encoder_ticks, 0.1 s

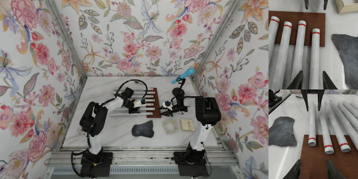R joints -1 115 60 -34 -67 -91, 324 -152 50, 0 92 -38, 100 0 1, 45. L joints -29 106 70 -30 32 51, 322 25 74, 4 -62 -78, -100 -5 -1, 35. Camera -133 63 887, 63 0 -77, -1 -100 0
2038,3359,2729,1657,1286,1017,45,1717,3258,2846,1706,2412,2627,35

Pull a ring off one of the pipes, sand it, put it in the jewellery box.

2056,3370,2713,1702,1265,1047,40,1715,3273,2843,1707,2437,2640,35
